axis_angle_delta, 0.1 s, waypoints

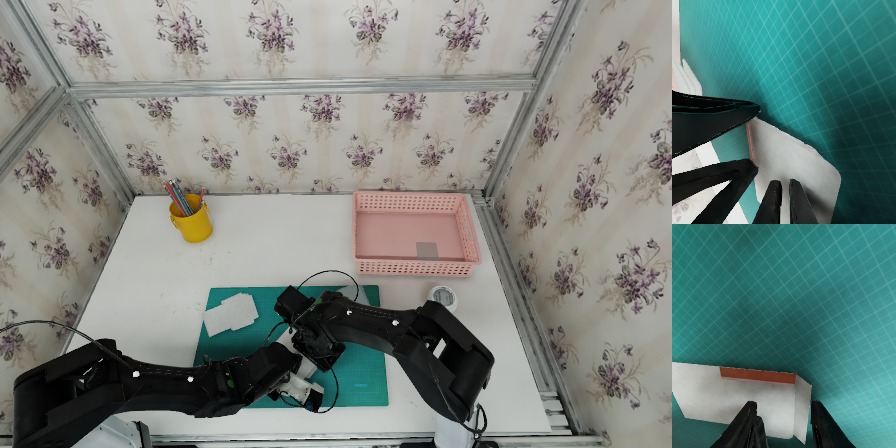R 211 -32 27, 8 10 -99, -62 -77 -13, 36. L 203 13 19, 55 -43 -72, -56 45 -70, 4. Camera -115 -77 881, 64 0 -76, -1 -100 0

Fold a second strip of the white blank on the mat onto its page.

right position: 1.2 1.6 1.8; rotation: 0.80 -0.60 0.00 2.8; gripper: 2.6
left position: -0.2 0.2 -0.4; rotation: 0.58 0.80 0.13 1.6; gripper: 0.4
